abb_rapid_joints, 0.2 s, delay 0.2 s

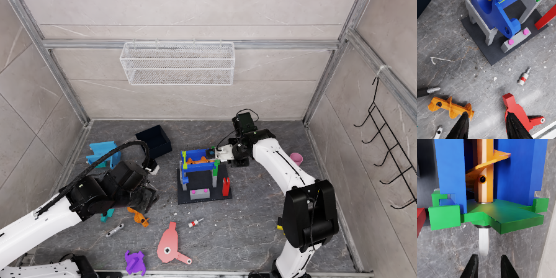R joints 17 99 82 -46 -9 -81, 396 -153 163, 38 28 -88, 90 11 42, 24. L joints -45 67 60 -52 -6 -17, 217 111 198, 44 -30 -85, -46 -89 8, 40. Camera -115 -77 873, 65 1 -76, 1 -100 0
T_ROB_R: MoveAbsJ [17.4,99.1,82.0,-45.8,-8.5,-80.6], vmax, fine, tool0;
T_ROB_R: g_MoveTo 23.6;
T_ROB_L: MoveAbsJ [-45.2,66.5,59.8,-52.1,-5.8,-16.8], vmax, fine, tool0;
T_ROB_L: g_MoveTo 40.0;

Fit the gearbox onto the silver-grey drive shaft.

T_ROB_R: MoveAbsJ [8.3,87.1,71.7,-44.3,-22.6,-76.8], vmax, fine, tool0;
T_ROB_R: g_MoveTo 23.5;
T_ROB_L: MoveAbsJ [-55.3,87.6,77.0,-71.9,-10.6,-41.2], vmax, fine, tool0;
T_ROB_L: g_MoveTo 39.1;
